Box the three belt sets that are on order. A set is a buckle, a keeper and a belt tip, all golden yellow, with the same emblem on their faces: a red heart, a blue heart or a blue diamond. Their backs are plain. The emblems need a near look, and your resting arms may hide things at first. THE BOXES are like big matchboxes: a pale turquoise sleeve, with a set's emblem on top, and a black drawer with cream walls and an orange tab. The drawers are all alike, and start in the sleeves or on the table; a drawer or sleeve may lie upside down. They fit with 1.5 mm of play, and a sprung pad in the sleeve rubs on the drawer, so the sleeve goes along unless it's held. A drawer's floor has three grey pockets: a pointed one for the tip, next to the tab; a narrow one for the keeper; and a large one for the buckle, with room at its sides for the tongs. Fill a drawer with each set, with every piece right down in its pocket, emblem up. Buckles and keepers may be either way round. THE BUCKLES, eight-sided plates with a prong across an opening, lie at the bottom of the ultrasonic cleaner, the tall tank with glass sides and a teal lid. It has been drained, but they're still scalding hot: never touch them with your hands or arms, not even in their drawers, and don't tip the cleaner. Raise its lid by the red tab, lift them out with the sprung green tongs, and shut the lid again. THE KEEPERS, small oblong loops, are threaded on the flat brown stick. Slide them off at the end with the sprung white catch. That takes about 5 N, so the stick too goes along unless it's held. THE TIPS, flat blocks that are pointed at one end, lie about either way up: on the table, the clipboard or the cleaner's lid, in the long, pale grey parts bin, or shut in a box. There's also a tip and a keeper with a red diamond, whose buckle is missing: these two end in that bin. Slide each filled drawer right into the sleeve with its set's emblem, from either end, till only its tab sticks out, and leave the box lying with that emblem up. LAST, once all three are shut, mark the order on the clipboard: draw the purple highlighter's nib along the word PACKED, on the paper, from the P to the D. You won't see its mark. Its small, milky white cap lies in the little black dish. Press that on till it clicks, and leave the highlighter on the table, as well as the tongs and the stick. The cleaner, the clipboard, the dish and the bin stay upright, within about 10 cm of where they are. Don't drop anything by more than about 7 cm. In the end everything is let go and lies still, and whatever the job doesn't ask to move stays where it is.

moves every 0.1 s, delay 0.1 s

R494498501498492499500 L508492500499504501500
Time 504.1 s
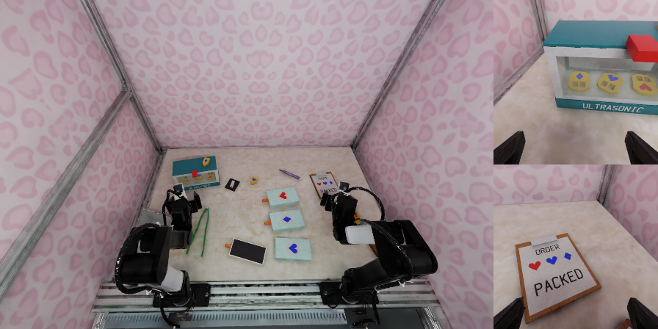C551 R606704373529536589596491472093 L431702370474531591596502527092

R488495502496485498500 L516484501498508501500
R482492504495478497500 L529484502497515503489
R477488505496474496500 L541487505496521504489
R473489507496472496500 L547495507494524505486
R471489509496470496500 L549499506494526505492
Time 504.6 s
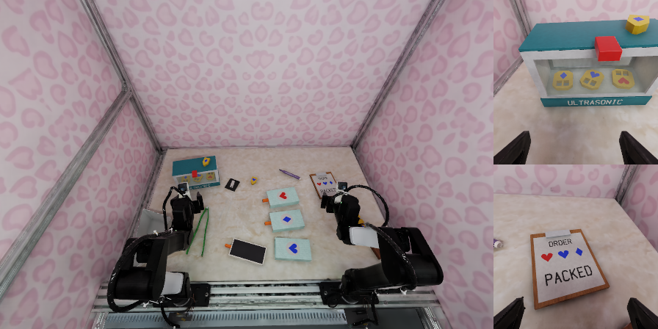C551 R603704373515542590599488489093 L439701369485536592599504514080

R471489510496470496500 L550496506495526505489
R471489509496469496500 L550493506496527505492
R471490507496469496500 L551492506496527505489
R470492506496469496500 L551493505496527505493
R470493505496469497500 L551495504496527505491
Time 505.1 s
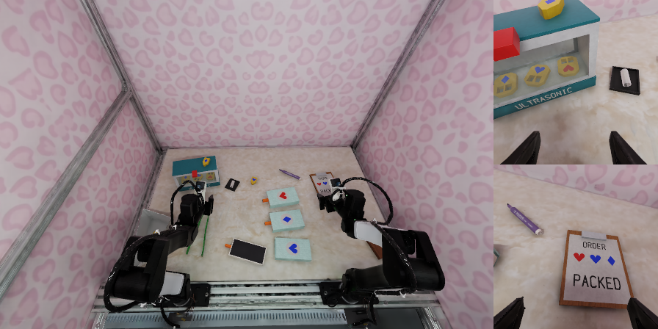C551 R595703375487549586596485523093 L457702370512544589598509482062

R470496504496469497500 L551499504495527505494
R471500502494469497500 L550501503494527505491
R472502501494469497500 L551501502494527504494
R471501500494469497500 L551500502494528504492
R470501498494469498500 L551501501494528504494
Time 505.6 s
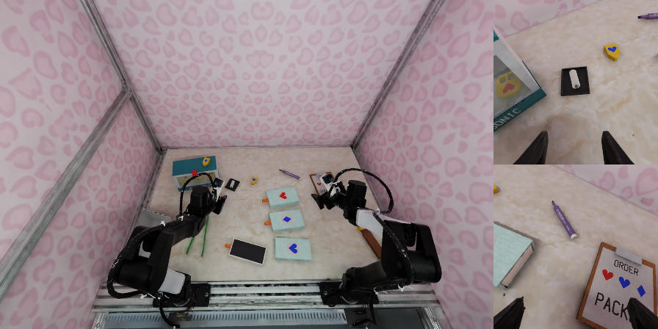C551 R587702377462555575582483554093 L475703371537553577587510451049

R470502496493469498500 L551502500494528504492
R470502495492469498500 L551502498494528504495
R471503494492469498500 L551502497494528504493
R471503492492469499500 L550502496494528504495
R469504489491468500500 L549504495494528504494
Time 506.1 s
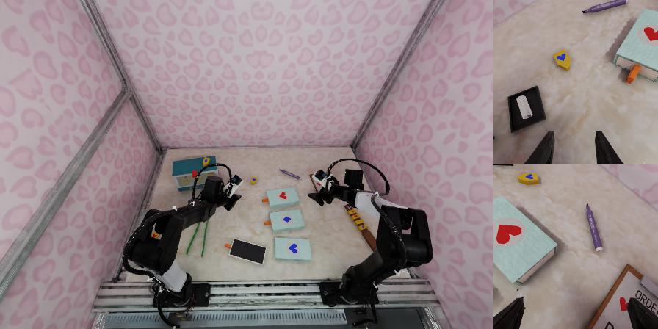C551 R580703380445562555560483578093 L494705373556561557566509426037

R469504487490468500500 L549507494493528504500
R469504486490468500500 L548510493492528504500
R470503484490469500500 L548511492492529504500
R471503482489471501500 L544512491492528503500
R474502481489474502500 L539511490492525503500
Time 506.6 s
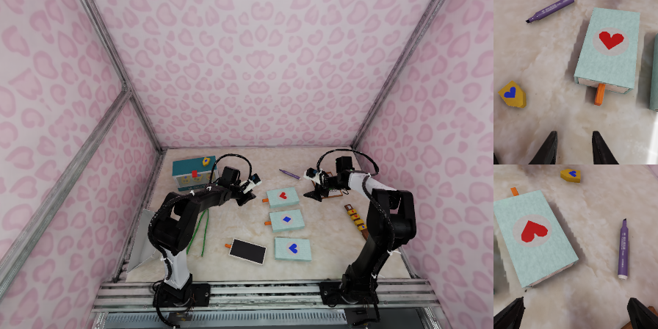C551 R573705383434569529528486595093 L512709375566568532539505408032

R477501481489477502500 L532510488493521502500
R477500481489477502500 L520505488494515501500
R476500482488476502500 L511502488496510500500
R480499481489481503500 L505498491497506499500
R484503479489485503500 L505497494498505498500
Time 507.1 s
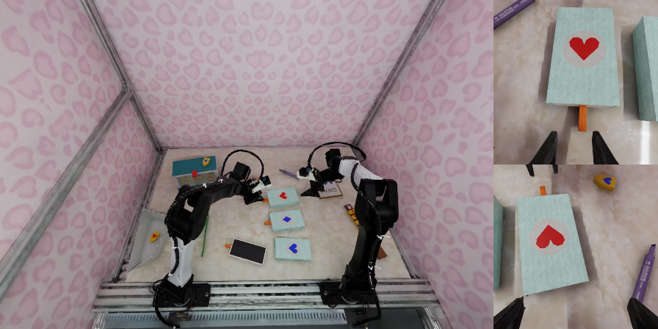C551 R566706384432573507500490600093 L520713373568571516521501402032

R489505477489489503500 L506496495498504498500
R490505483490491502500 L506496496498504498500
R489506485491492502500 L505496497499503498500
R489505486491492502500 L503498497
R490506486491492502500 L502500497
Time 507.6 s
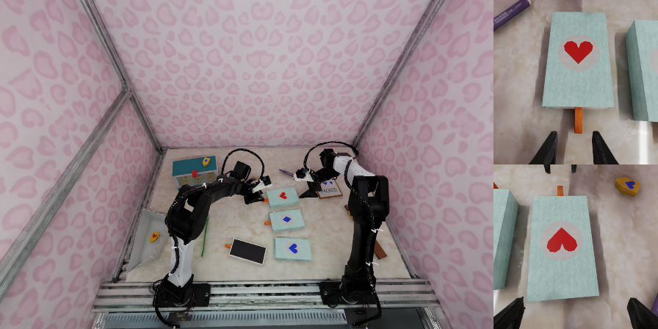C551 R564709382432573496488494599093 L521712373570570513518500402032

R492505487492494501500 L501501498
R494502486492496501500
R495500486492497501500
R496499487492498501500
R496499488493498501500
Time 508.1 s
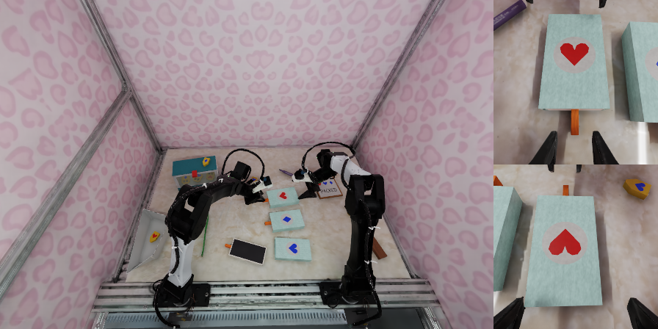C551 R562710382432573492483495599093 L522712372570570512517499401032

R496500488492498501500
R496500488493498501500
R497499490494499501500
R498499492496500501500
R499498496
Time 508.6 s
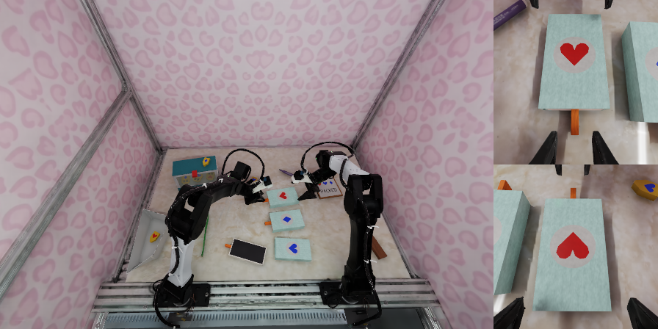C551 R562710380432572487482500598093 L522712372570570512517499401032

R499498498
hold
hold
hold
R497503500 L502507501
R495507500 L505514502
